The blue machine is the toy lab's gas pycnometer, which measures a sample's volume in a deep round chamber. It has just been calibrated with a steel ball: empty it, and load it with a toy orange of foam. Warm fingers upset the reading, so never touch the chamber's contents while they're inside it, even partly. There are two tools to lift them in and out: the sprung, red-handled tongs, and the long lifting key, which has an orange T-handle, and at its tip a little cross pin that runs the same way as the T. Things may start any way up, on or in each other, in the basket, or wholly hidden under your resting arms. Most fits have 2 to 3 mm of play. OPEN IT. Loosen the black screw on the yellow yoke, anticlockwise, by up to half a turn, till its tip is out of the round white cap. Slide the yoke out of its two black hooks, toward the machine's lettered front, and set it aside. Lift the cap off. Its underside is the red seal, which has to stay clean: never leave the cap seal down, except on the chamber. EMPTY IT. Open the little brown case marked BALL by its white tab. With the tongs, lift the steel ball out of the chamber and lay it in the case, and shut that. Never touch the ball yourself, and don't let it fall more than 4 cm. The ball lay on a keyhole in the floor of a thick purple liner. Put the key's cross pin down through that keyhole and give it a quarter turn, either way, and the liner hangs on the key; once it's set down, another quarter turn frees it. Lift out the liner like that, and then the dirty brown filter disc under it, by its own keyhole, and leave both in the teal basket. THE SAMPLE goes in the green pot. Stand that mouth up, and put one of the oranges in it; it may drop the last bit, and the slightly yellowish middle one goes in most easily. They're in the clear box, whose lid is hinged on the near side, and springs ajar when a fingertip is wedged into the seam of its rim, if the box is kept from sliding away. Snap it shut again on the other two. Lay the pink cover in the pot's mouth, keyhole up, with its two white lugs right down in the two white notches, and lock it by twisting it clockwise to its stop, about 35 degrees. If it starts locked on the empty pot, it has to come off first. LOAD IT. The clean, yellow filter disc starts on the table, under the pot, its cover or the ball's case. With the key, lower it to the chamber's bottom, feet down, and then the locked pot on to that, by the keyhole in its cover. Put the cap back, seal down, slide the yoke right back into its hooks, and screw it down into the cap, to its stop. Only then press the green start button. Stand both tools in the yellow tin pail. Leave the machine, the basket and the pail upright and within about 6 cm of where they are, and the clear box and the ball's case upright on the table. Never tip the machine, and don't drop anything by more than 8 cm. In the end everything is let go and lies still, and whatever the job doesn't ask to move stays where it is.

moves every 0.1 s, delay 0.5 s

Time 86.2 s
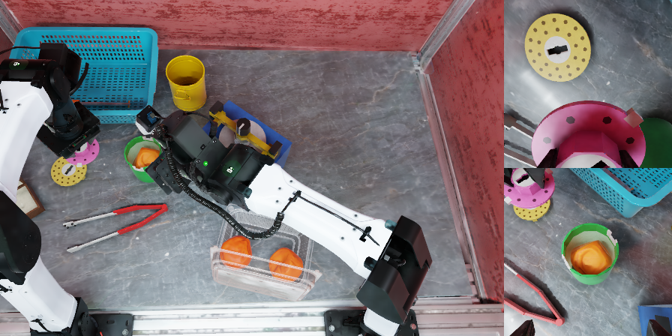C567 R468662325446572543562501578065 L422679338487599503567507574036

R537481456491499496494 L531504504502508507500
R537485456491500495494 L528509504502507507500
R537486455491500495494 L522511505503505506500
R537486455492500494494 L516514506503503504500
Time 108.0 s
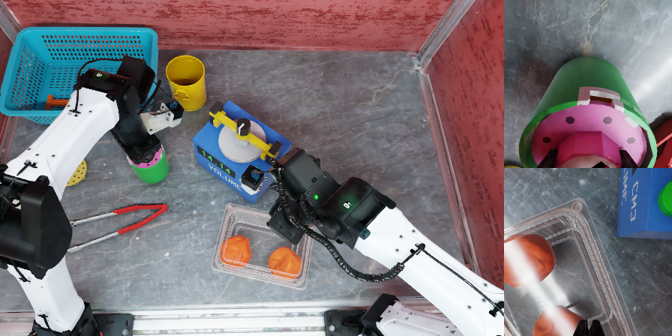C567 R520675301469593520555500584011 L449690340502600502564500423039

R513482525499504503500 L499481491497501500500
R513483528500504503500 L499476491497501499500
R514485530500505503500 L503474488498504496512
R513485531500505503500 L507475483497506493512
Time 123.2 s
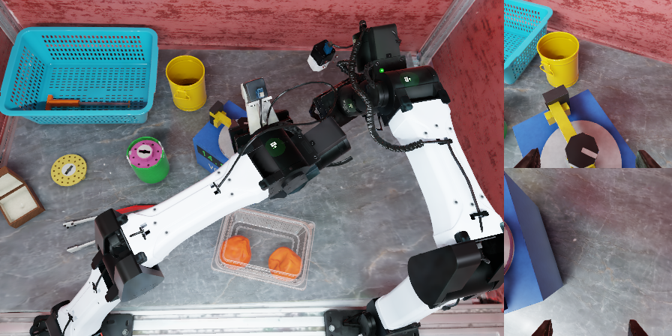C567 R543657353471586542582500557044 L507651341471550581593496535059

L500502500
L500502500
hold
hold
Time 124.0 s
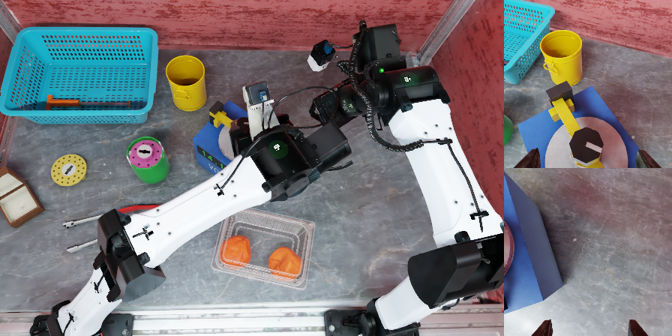C567 R543657353471586542582500557044 L507652340470550581594500535059

hold
hold
L493496497497502504506
L486493494494504509506
L478489488489507513506
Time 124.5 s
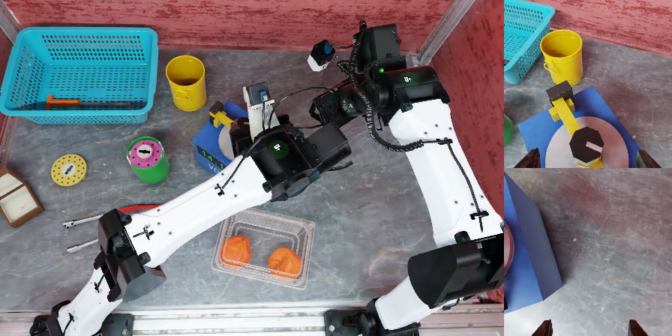C567 R543657353471586542582500557044 L507652340470550581594500535059

L471483484485509516500
L466481481483511515500
L464482479481512514500
L464489479480513514500
L464498481479513515500
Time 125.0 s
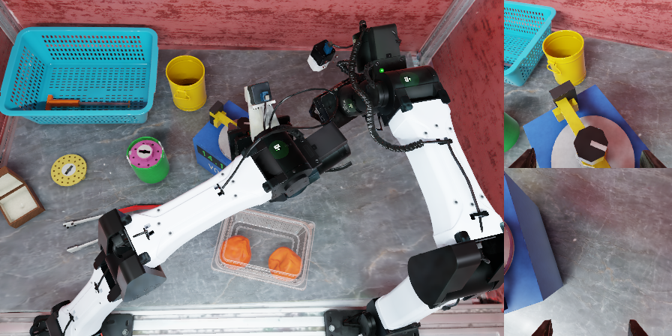C567 R543657353471586542582500557044 L505652338468552579595512530066

L466508483477514515500
L468513483477514515500
R492498496499498500500 L469515483477515513500
R485496492499496500500 L469515482477515512500
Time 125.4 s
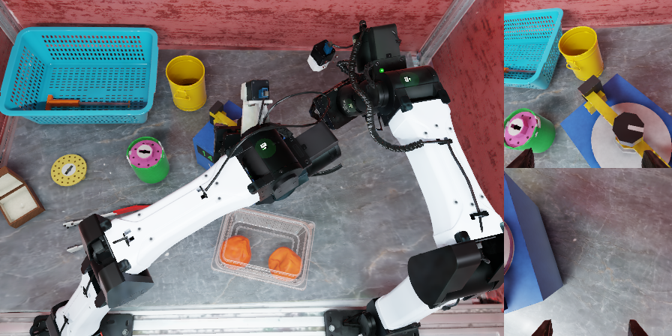C567 R543657353471586542582500557044 L497646333469557576594528518067

R472494487500492500500 L471515483478515510500
R461492483501489500500 L474515485479514508500
R463490485501489500500 L481513487483511505500
R464492484502489500500 L483513488484511503500
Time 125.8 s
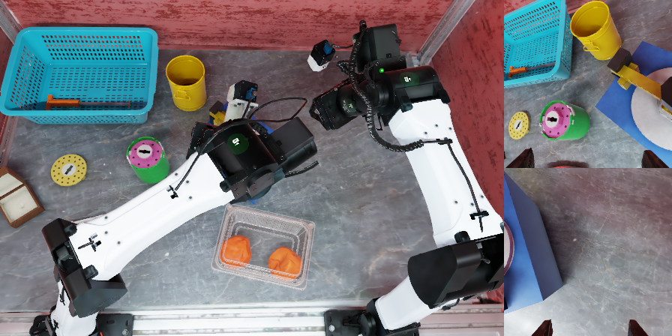C567 R543657353471586541582500557044 L487649329466566567588547499067

R465493484502489501500 L483514487484511503500
R465495484503489501500 L482513488484510502500
R462500482503489501500 L481513488484511502500
R462504482503489501500 L480515487483512501500
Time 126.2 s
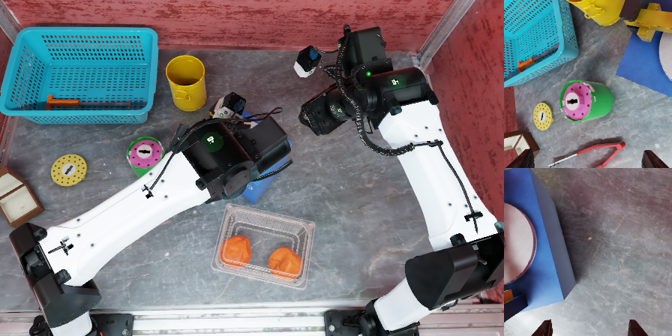C567 R534658348468588537576501565044 L478653325465574558580556477067

R468503485503490501500 L483514487485511501500
R474500489504492502500 L482515486483512500500
R479499493504494502500 L481518486482514500500
R485498495504496502500 L476524484479515501500
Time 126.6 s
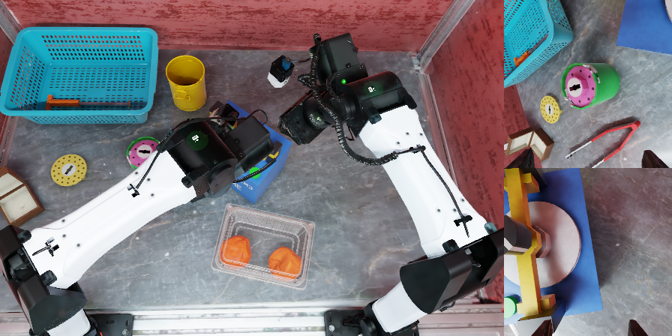C567 R523660342465588531568501574044 L472658322464579549571557459067

R489494497504497502500 L475526484478516500500
R493492500504498502500 L477527484478516499500
R495491500504499502500 L478529484478515498500
R496491500504499502500 L479531484478514498500
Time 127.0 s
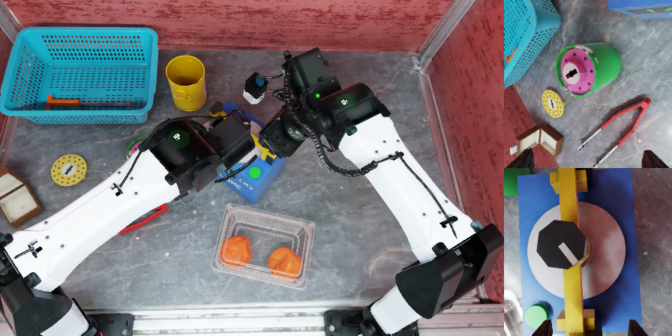C567 R516663338463588528562501578044 L466662320464584541563554445067

R496491499503499502500 L480533484478513497500
R497491499503499501500 L481535484477511496500
R497492498 L483534484479510495500
R498493499 L490525487484507494500
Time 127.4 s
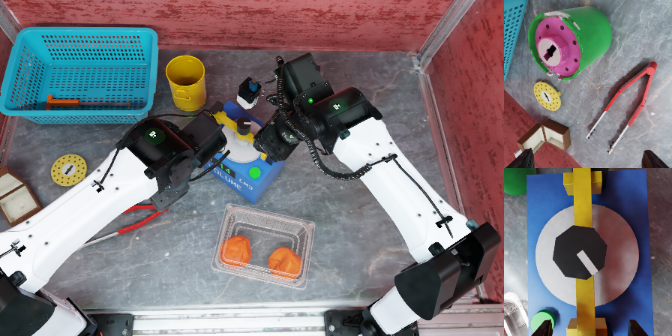C567 R514664338462588528561501579044 L456670316464589527551543426067

R499496500 L494524488485507494500
R500498501 L496522489486505494500
L495524488486504495500
L495523488487503496500
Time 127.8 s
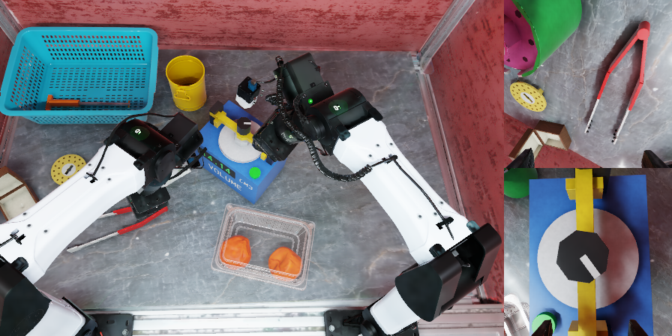C567 R513662338461587529560500580044 L447680313463592511542527413067

L497520489488502496500
L499515490491501496500
L499514490492500496500
L499514489492500496500
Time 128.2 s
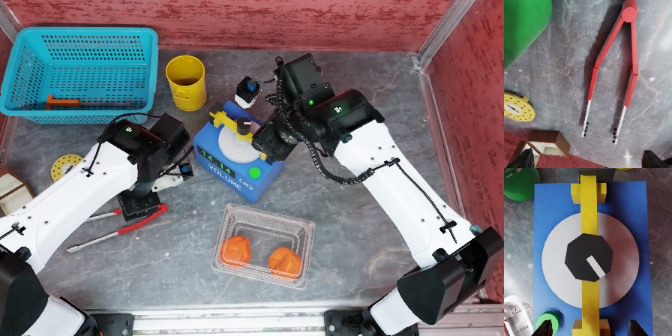C567 R513662337461587530560499580044 L444686311464593502536515408067

L498515489491499496500
L497515489490499496500
L497514489491498496500
L499511489493498496500
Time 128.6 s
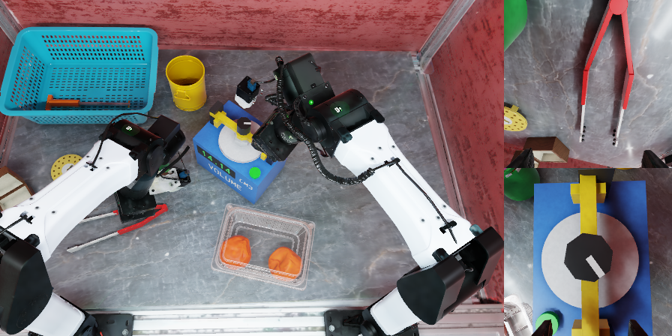C567 R513662337461587530560499580044 L443689311464593498532510406067

L501509490494498496500
L502508490495498496500
L502507490495497496500
L501507490495497496500
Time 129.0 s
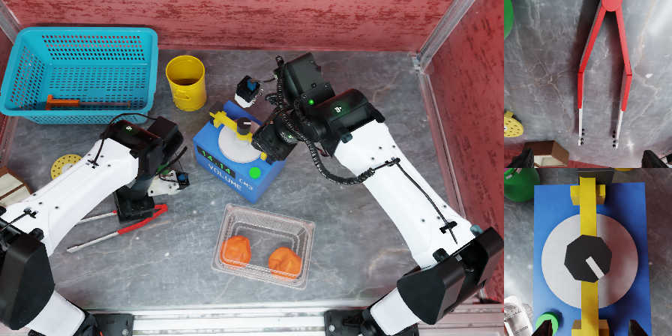C567 R513661338460587531560499580044 L442691310464593494531506405067

L501507490495497496500
L501506492496498497500
L501503495498498498500
L501501498
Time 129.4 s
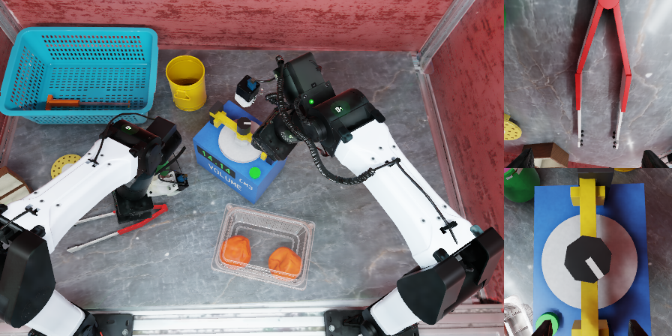C567 R513661338460587531560499580044 L442691310465593494530505405067

hold
hold
hold
R499504502
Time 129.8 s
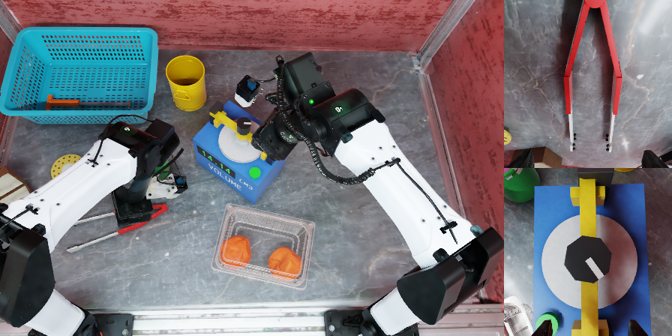C567 R513661338460587531560499580044 L442693308467594489532501405067

R497506504501500501500
R496514506
R494522507
R493529506
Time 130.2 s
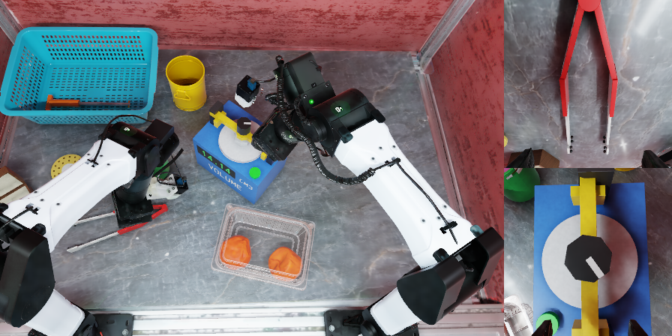C567 R513661338461587531560499580044 L442693308468594489533500405067

R492532505
R492527505499499500500
R493524504
R495517504
R496513501
R497511500
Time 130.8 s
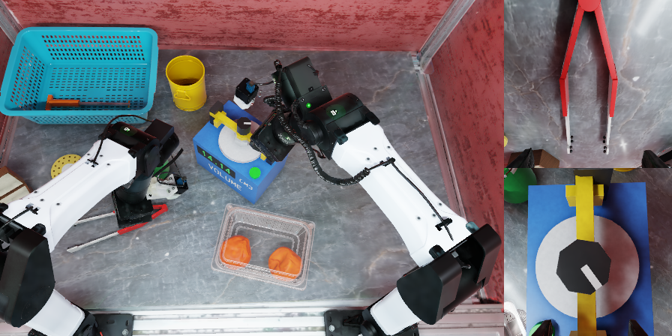C567 R512666339460586531560499580044 L442693308468594489533500405067

R498511499
R498512499
R498512498
R499511498
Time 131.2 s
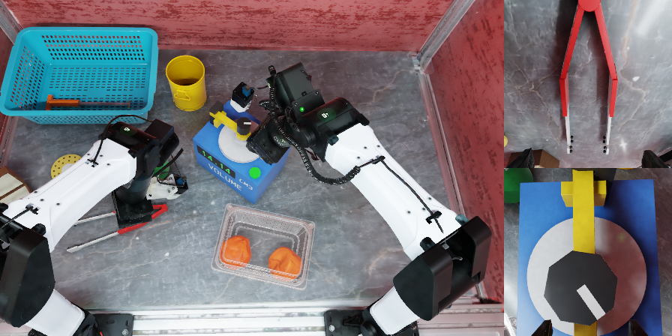C567 R511669340460586532560499580044 L442693308468594489533500406067

R499507499
R499502500499500500460
R499499500500500500460
R500499500500500500475
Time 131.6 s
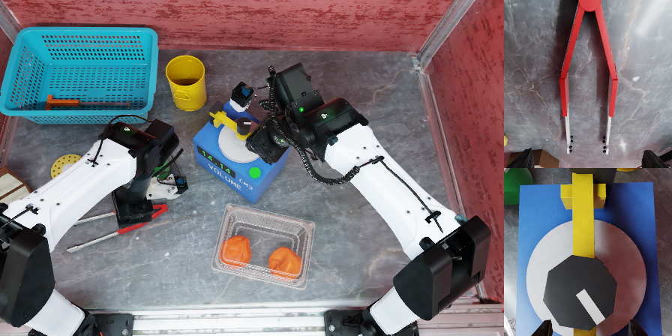C567 R510670340460586531560499580044 L442693308468594489533500406067

R501499500500500499487
R501499500500500499487
R501499500500500499487
R500498499
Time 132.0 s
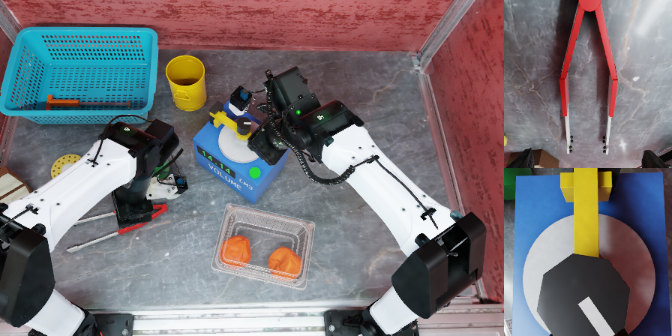C567 R510672340460586530560500580014 L442693308468594489533500406067

R500498499
R498497497500501500490
R496497495
R494497493
R493498490
R493498489
R492499487
R492499487
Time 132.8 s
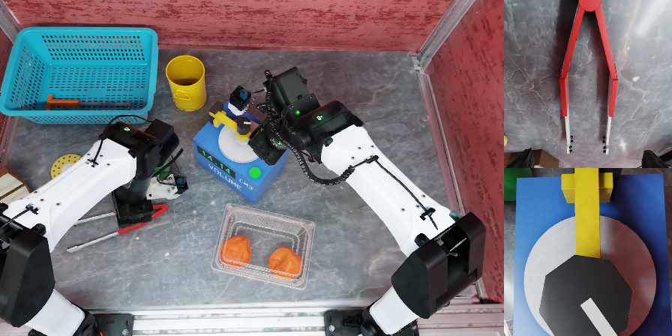C567 R509672340460586531561500580014 L442693308468594489533500406067

R491499485499497501490
R489498484498497501490
R489498483498496502490
R489498483498496502490
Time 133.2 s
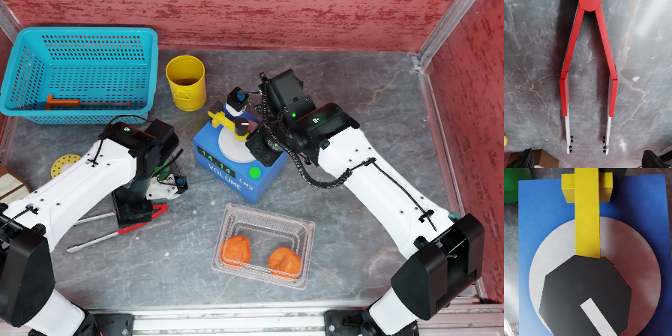C567 R509672339462587532563498578014 L442693308468594489533500406067

R489498483498495502490
R491498485499495502490
R491498486499495502490
R491498486499495503490
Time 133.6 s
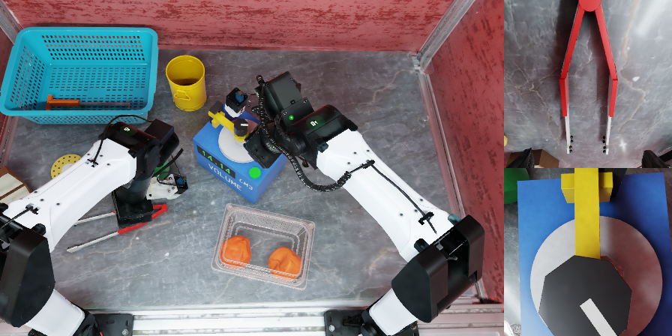C567 R508672338463587533564498577014 L442693308468594489533500406067

R492498487498495503490
R492498487498495503490
R492497487498495503490
R493498488498495502490
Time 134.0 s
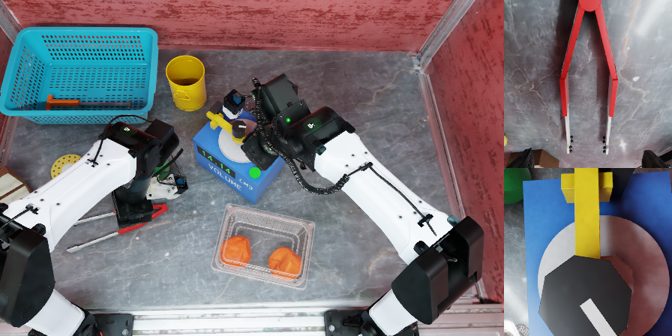C567 R507672337464587533564497577014 L442693308468594489533500406067

R496497492499497502490
R502493502
R505491508504502501490
R505491508504502501490
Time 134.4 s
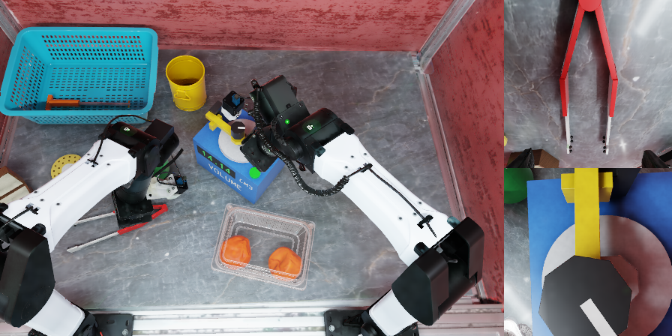C567 R506672336463587532563498578014 L442693308468594489533500406067

R504492507504502501490
R503495507503502500490
R502497506
R502500505
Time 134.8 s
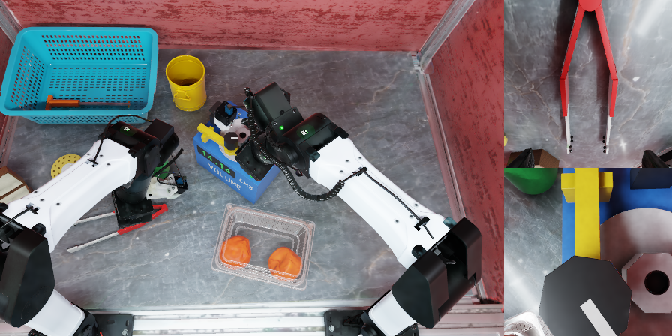C567 R504673332460588526559502581014 L442693308468594489533500406067

R501500504
R501500503
R500500502
hold
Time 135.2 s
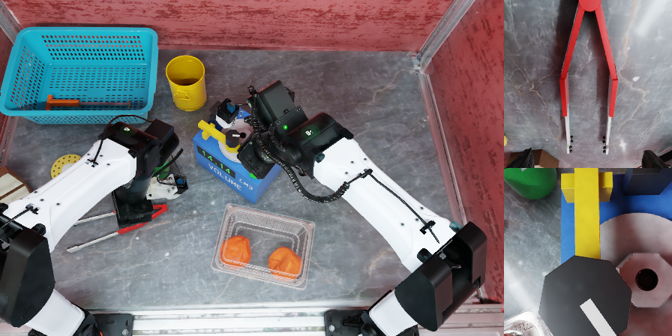C567 R505671332460587528559501581014 L442693308468594489533500406067

hold
hold
R498496498
R498493494498500500490
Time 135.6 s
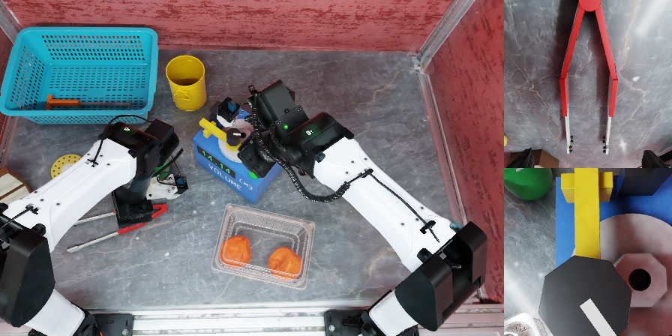C567 R505671333460587530560500580014 L442693308468594489533500406067

R496480491500500501490
R495468488502499502490
R506455489507498505490
R516446489512497508490
R528450492514496508490
R536462496514495507490
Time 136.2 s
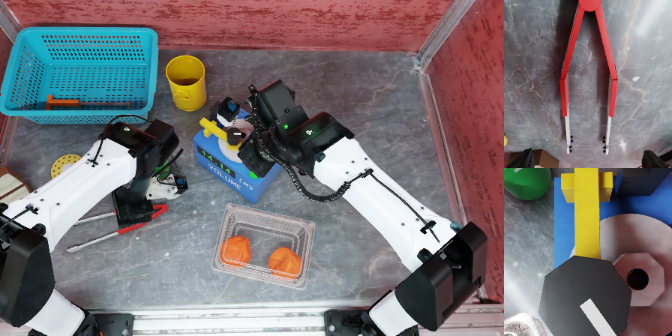C567 R505670333460587530560500580014 L442693308468594489533500406067

R531482498510495504490
R529501502506494501490
R528509504504493500490
R529511504504494500490
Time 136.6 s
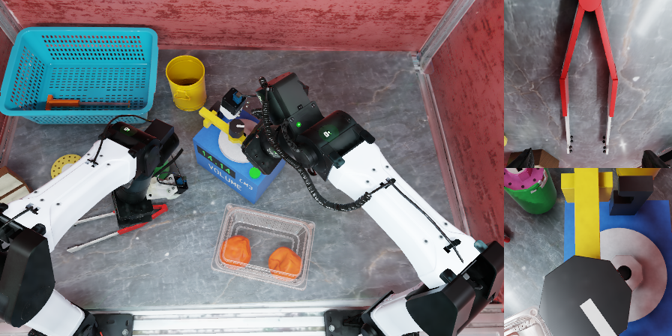C567 R511652332454578542560493580014 L442693308468594489533500406067

R531512505504494500490
R528512504504494500490
R527514505503494500490
R527519505502494499490
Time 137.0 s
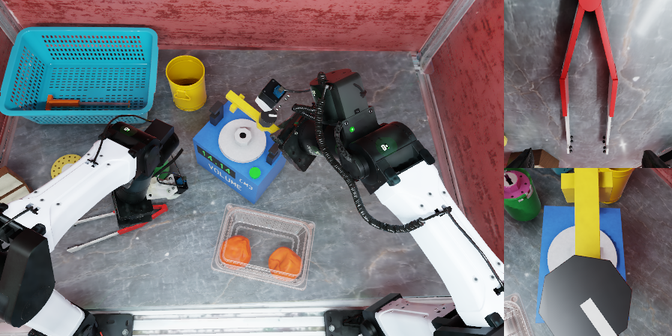C567 R522650333453575547559488579014 L442693308468594489533500406067

R527522504501495499490
R526523504501495499490
R524526503499495500490
R523528503498495500490
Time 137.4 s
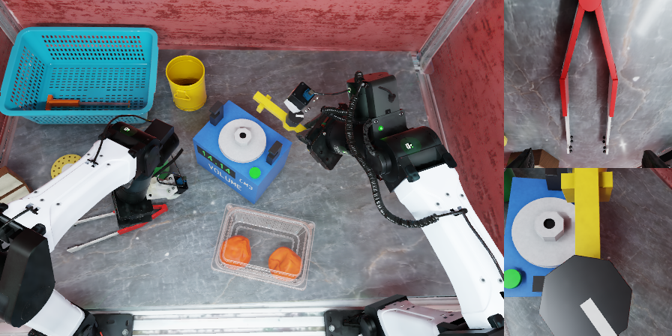C567 R535654337455575549560484578014 L442693308468594489533500406067

R521532503497496500490
R518540502494496501490
R517545501492496501490
R515545500492496502490
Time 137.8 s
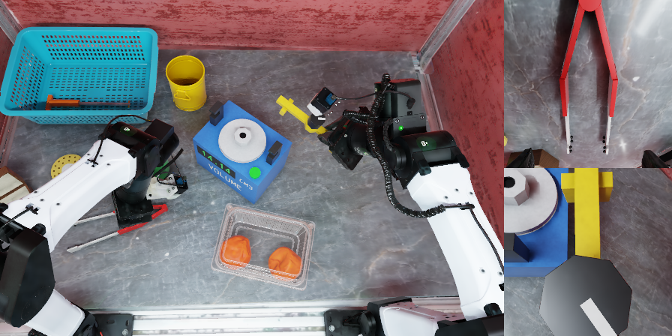C567 R547661339458576550560482578014 L442693308468594489533500406067

R513546498491497502490
R511547496491497503490
R510546496490497503490
R509548495490497503490
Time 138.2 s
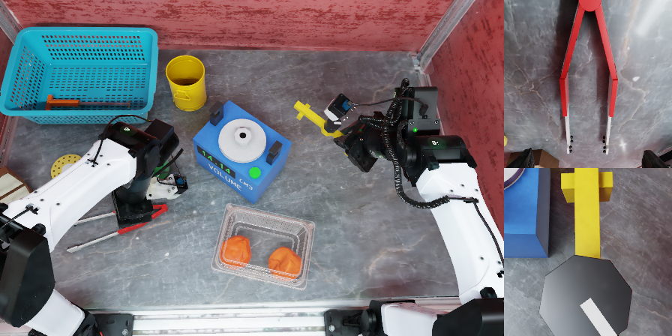C567 R556670341461578548560482578014 L442693308468594489533500406067

R508549494490497503490
R506548492490497504490
R504550492490498504490
R502550493491498505490
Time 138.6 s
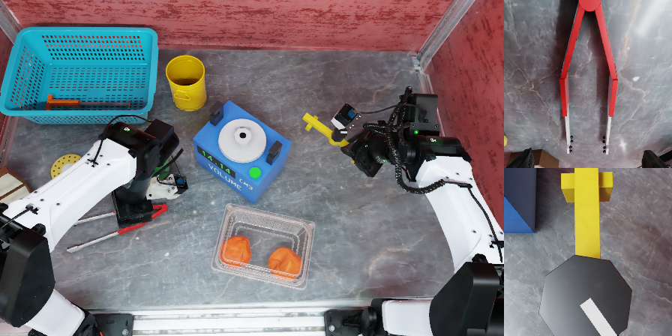C567 R564684342463583542561487578014 L442693308468594489533500406067

R498544492492498505490
R495536491494498505490
R492524491495498505490
R492517490496498505490
